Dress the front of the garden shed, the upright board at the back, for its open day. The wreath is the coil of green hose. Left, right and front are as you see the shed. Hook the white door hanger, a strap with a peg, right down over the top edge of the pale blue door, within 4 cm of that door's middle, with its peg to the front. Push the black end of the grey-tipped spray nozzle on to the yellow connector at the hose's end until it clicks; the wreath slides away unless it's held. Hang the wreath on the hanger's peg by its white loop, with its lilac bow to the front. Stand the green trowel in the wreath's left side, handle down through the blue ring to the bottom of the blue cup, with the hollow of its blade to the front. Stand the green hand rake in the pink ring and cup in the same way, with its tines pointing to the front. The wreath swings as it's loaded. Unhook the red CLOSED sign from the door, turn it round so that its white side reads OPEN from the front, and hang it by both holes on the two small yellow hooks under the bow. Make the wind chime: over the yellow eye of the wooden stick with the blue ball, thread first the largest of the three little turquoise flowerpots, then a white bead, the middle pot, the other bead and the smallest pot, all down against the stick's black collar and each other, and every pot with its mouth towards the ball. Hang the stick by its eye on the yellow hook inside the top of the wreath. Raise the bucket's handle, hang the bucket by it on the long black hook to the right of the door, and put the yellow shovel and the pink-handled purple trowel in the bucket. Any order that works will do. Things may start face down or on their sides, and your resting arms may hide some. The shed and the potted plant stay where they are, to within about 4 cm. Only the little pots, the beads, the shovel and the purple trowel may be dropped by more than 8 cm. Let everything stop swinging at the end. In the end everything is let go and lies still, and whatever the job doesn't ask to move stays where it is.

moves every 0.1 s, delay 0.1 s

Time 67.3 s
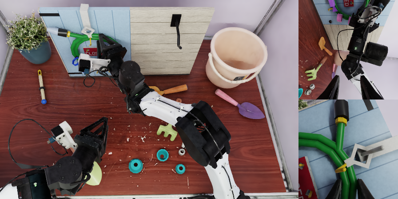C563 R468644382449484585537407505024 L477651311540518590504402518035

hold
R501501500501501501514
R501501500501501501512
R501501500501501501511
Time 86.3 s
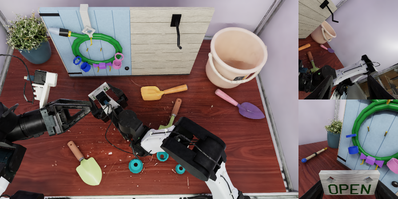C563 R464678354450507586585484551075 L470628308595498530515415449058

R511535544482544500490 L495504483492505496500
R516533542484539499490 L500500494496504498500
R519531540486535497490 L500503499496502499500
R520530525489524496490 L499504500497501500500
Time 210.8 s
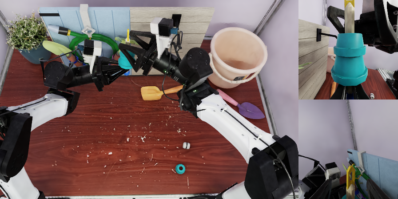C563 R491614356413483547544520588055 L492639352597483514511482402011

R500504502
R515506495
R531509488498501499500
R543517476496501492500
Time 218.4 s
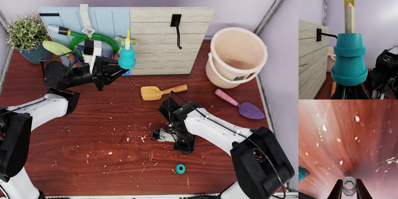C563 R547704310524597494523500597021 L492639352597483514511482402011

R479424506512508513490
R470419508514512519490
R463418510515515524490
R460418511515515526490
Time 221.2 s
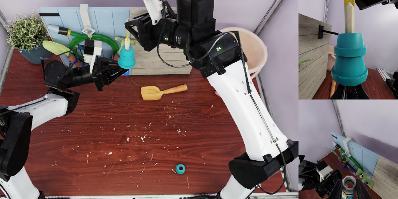C563 R494605362426538556565518574021 L492641353598484515512479403011

R497476490506498506490 L499494498
R497476490506498506490 L499494498
R497477491506498505490 L500495497
R497478492506499504490 L500495498
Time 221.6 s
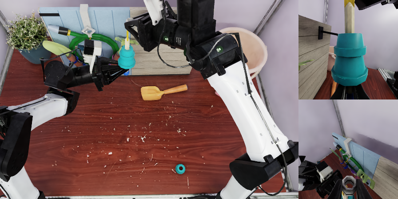C563 R493604361425536556564519574021 L492640352597483515512481402011

R498482495505499503490
R499487498503500503490 L500502501
R501492500 L500504501
R501495501 L501504501
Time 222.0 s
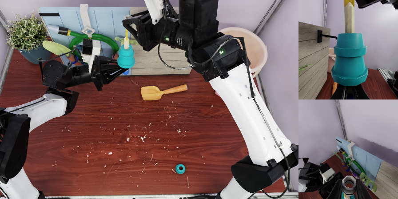C563 R493600360424532556563518575021 L492638352597483515512483402011

R501497500 L501504501
R501498500 L501504501
R501498500 L500504501
L500503501
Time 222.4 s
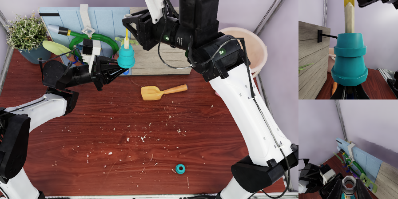C563 R493600360424532556563518575021 L492638352597483515512482402011

L500503501
L501502500
L501502500
L500502500
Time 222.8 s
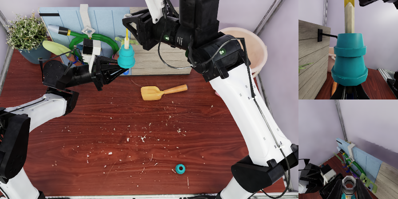C563 R493600360424531556563518575021 L492639352597483515512482402011

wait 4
R500503499501500500490
R499506497502500500490
R499508497
R498510499
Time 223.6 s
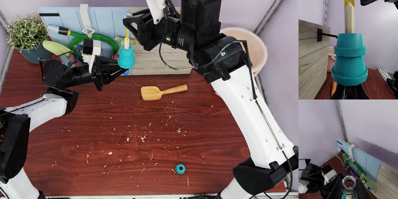C563 R493599358423530557563518576021 L492639352598483515512482402011

R496509502
R496510503
R496511503
R496511503
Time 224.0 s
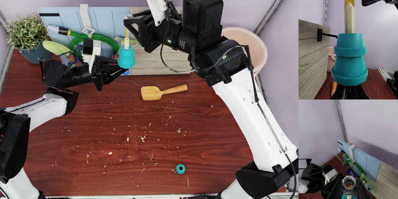C563 R493599358423528557563517576021 L492639352598483515512482402011

R496516502
R497518500
R498518499
R499512499502501500490
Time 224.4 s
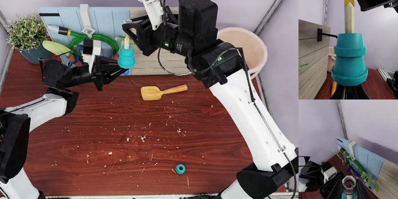C563 R492604358423531556563518576021 L492639352598484514511482402011

R499506499
R499506499
R499506499 L500501502
R499507499 L500501502
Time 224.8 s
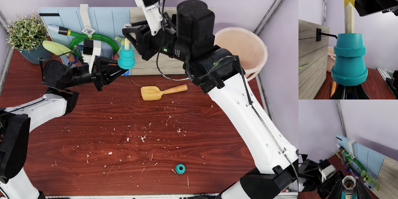C563 R492607358423530557563517576021 L492639352598484514511482402011

R499508499 L500501502
R499508499 L500501502
R499506499 L500501502
R500503499
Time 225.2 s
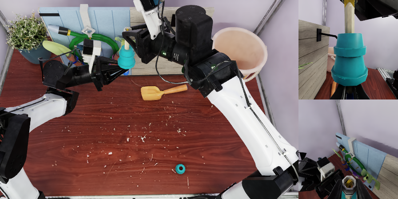C563 R492609357424529558563517576021 L492639352598483514511482402011

hold
hold
hold
R500500499500500500514
R500501499500500500514
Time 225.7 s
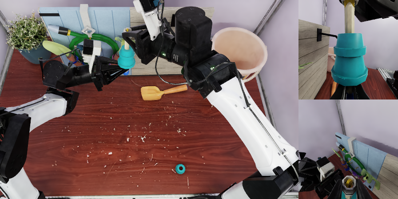C563 R492609357424529558563516576021 L492639352598483514511482402011

R500501499500500500512
hold
R499502501
R499502502
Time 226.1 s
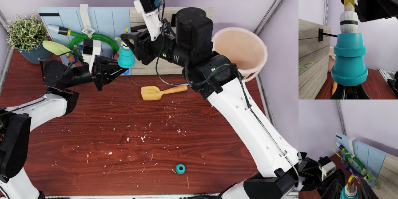C563 R492609357424529558563516576033 L492639353597483516512481403011

R499502502
R499502502
R513497493
R527493483
R536498475496502498500
R538501469492504496500
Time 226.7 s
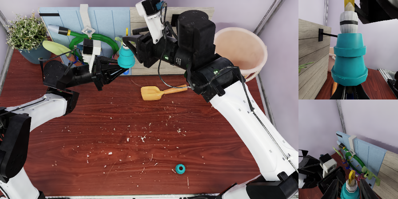C563 R497608353424529558564517575033 L492639353597483515512481403011

R533527464482507491509
R529557461472510487509
R530582460463513483510
R532592458459515481506
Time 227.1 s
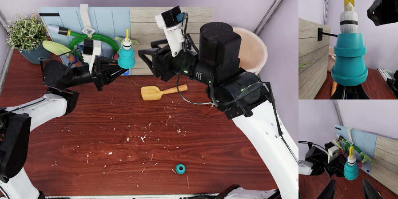C563 R506615342431543558570523567044 L492639352598483515512481402011

R535590455458516481509
R538587452459517481506
R539583450460517481508
R539581448460518481506
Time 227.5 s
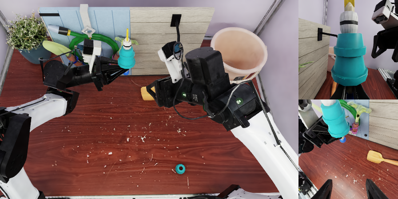C563 R515640329448574544583531546054 L492639352598484515512481402011

R539580447460518480507
R540578446460518480500
R540576446460519479500
R541576446460519479500
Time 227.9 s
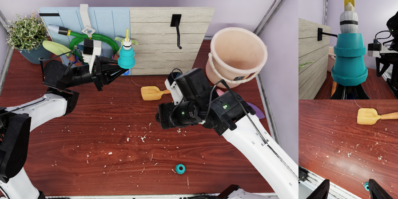C563 R525663315468593520594528520061 L492639352598484515512481402011

R540576446459519478500
R540576445458519478500
R537567446461517481500
R535560448463516483500
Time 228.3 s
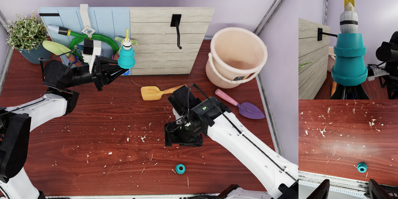C563 R535687301489599487599510498061 L492639352598484515512481402011

R524535462474512489500
R513516476483508494500
R506501487491505497500
R505499489492503498500
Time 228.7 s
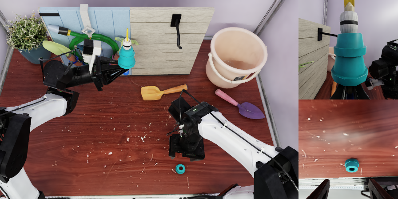C563 R539696295495596473599502489061 L492639352598484515512481402011

R507499488492503497500
R507499488492503497500
R507499488492502497500
R506499489493501497500
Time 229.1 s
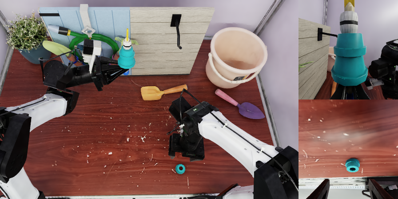C563 R539696294494596472599502487061 L492639352598484515512481402011

R505499491495500498500
R503498495497500499500
R501499498
hold
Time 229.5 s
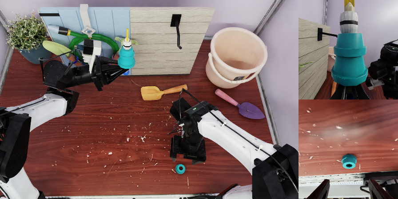C563 R541696292496594466599499486061 L492639352598484515512481402011

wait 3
R498508498
R498515495501499500500
R497523493
R497525493
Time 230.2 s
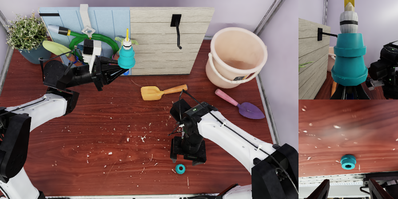C563 R541699290497594465599498486061 L492639352598484515512481402011

R495520496
R495517498503499501500
R495514499503499501500
R496514498
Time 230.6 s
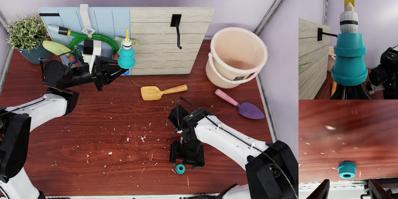C563 R541704288497594465599498486061 L492639352598484515512481402011

R496513498
R497511498
R497510497
R497511497
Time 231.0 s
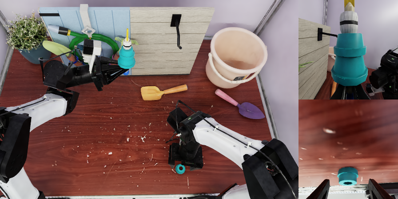C563 R541706288497594466599498486061 L492639352598484515512481402011

R498511496
R498509497
R498506498
R498504499
